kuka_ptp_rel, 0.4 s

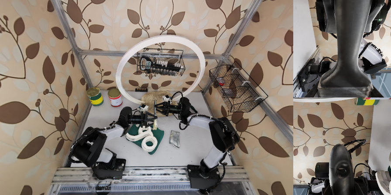R joints 28 100 54 44 -59 88, 320 32 247, 5 100 -1, -1 -1 -100, 25. L joints -25 75 27 48 61 -89, 223 37 242, 7 -100 0, -1 0 100, 56. Camera -176 90 909, 66 1 -75, 7 -100 4

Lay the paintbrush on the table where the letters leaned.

R: PTP_REL {A1 0.00, A2 0.01, A3 0.00, A4 -0.11, A5 0.06, A6 -0.01}
R: GRIP(60.3)
L: PTP_REL {A1 -0.06, A2 0.02, A3 -0.30, A4 0.32, A5 -0.06, A6 -0.53}
L: GRIP(49.8)
